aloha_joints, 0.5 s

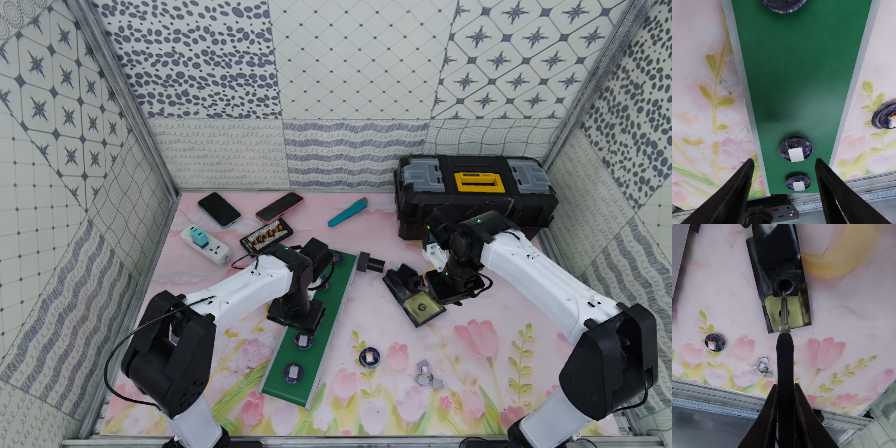R joints 24 94 83 -75 1 6, 280 -178 157, 4 1 -100, 30 -95 0, 14. L joints -34 97 70 -63 -2 -13, 253 140 85, -1 1 -100, -35 -94 0, 61. Camera -111 59 887, 64 0 -77, 0 -100 0
[-0.598, 1.701, 1.226, -1.098, -0.032, -0.227, 0.69, 0.414, 1.642, 1.448, -1.317, 0.023, 0.108, 0.16]

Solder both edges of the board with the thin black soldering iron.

[-0.598, 1.701, 1.226, -1.098, -0.032, -0.227, 0.68, 0.405, 1.682, 1.451, -1.276, 0.019, 0.100, 0.00]
